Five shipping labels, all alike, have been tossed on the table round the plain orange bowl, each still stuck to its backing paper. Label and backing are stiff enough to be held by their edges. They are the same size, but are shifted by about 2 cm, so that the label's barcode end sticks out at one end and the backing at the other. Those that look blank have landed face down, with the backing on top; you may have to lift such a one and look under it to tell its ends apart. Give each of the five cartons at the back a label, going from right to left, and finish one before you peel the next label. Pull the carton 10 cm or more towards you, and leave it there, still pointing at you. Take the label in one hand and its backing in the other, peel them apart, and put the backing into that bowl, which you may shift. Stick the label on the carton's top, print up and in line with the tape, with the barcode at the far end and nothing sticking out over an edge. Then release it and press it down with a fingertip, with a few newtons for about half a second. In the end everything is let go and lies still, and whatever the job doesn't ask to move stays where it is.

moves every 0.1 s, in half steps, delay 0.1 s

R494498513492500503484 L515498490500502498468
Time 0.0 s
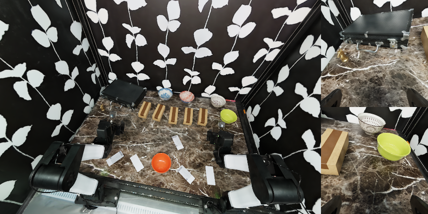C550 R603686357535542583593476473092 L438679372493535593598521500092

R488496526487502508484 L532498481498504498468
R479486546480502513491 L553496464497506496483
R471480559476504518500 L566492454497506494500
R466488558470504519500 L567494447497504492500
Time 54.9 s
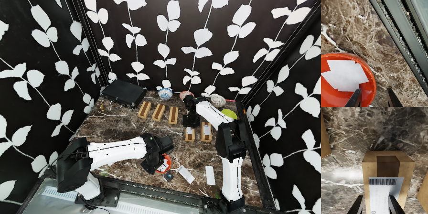C550 R555692365499600502599502487032 L503689301511599489432500427037

R500538500 L498534502
R500508502500500500500 L498522502500502500464
R499478504504500501500 L496518501498502502464
R499458506507500503500 L492516499499502504486
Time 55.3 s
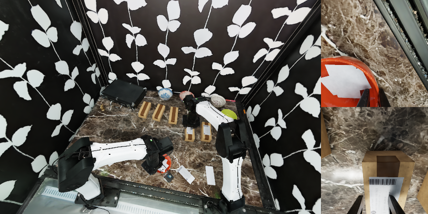C550 R555692365499600502599502487032 L504691301513599489432501427005

R497434509513500504500 L472514488
R496418511517500506500 L455512481
R495416509519500505500 L443508474
R499438506515500504500 L443506474495502509496
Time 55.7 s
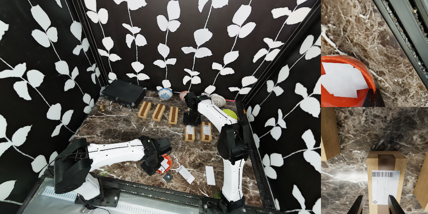C550 R555683366496599510599505487032 L503691301517598491431506428005

R492462511510500502540 L448508478494500513496
R486478516508502499540 L459510482494500513496
R483484521508502497525 L463510483494500513496
R481488521508502497505 L463512483494500515496
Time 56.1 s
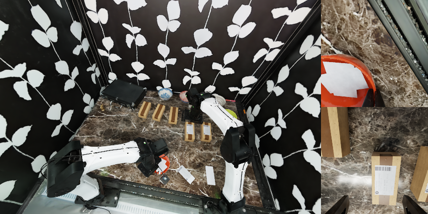C550 R554677368495599515599507488073 L501691300518598492431506428005

R485498519 L463512483492500515496
R488506516501504496500 L463514483492500515496
R488510516501504496500 L463514483494500515496
R488514516499504496500 L463514483494500515496
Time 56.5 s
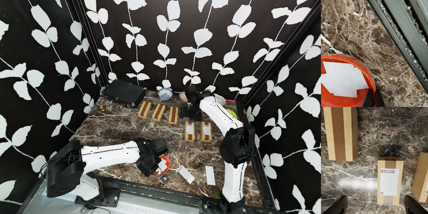C550 R552673370496598520599507489075 L501691300518598491431506428005

R490518514 L463516483494500515496
R494520511497504496500 L463516483494498515496
R497520507497504496500 L463514483492500515496
R497522505495504497500 L465514485492500515496
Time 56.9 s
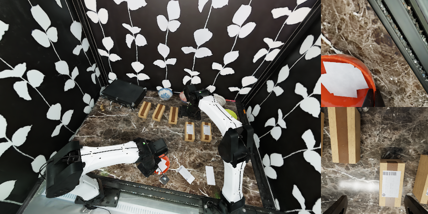C550 R551673371496598521599507489075 L501691300519598492431507428005

R497522505495504497500 L465514485492500515496
R497522505495502497500 L465514485492498515496
R496518503 L465514485492498515496
R498510502 L465514485493498517496
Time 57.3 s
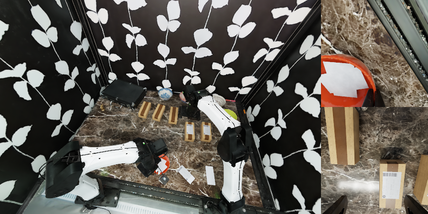C550 R550675372497598519599505488075 L501691300519598492431507428005

L465514485493498517496
L465514485493498517496
L465514485493498517496
L465514485493498517496
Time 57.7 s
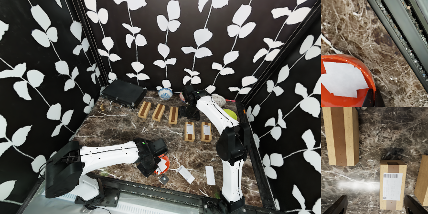C550 R550675372498598519599505487075 L501691300519598492431507428005

L467514485493498517496
L465514485493498517496
R481504521508502497500 L465512485493498517526
R460508544516502496500 L467512485493498517526
R443510563521502495500 L474508490496498513518
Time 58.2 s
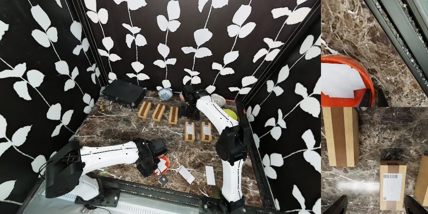C550 R548675374499598521599504487075 L495694297510599487430497428029

R455510551517502495500 L511490508
R460512555521504495500 L531470520510498486500
R463516560523506494500 L536456521510498484500
R455520576529508494500 L535442519510500484500
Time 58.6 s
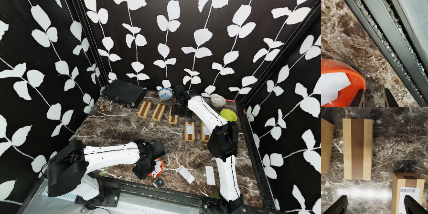C550 R541678380502596528599502488075 L492694296504599485431492428030

R462516558524506496500 L531448518508500485500
R469524547527506494500 L524436514508500487500
R478524544533506493500 L520426511506500489500
R488518538530506496500 L523422521518496483530
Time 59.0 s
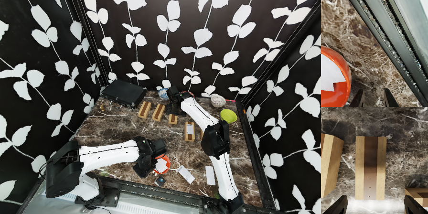C550 R535684388506592539599499486075 L493687297505599485431493428030

R492502528522504499500 L523428529527490480530
R496480527519504503500 L519440544539482480516
R499478520514504502500 L523446557545478479500
R502482514510502502500 L527454571551476476500
